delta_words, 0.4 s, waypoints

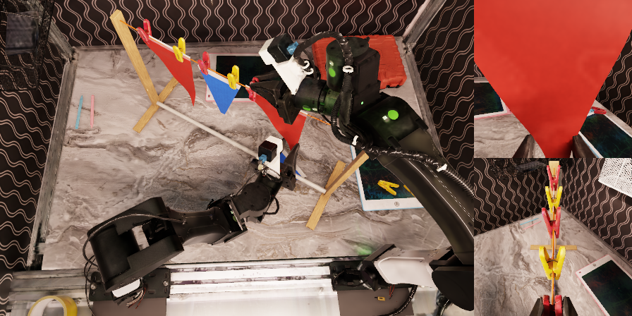R 38 507 351, -81 37 46, 50 0 87, 16. L 119 678 297, 51 -1 86, 83 -28 -49, 32. Camera 866, -1 93 37, 100 1 0

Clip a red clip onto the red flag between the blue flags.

R right 1 up 2 tipaway 0 open 13 L right 0 tipaway 0 close 7
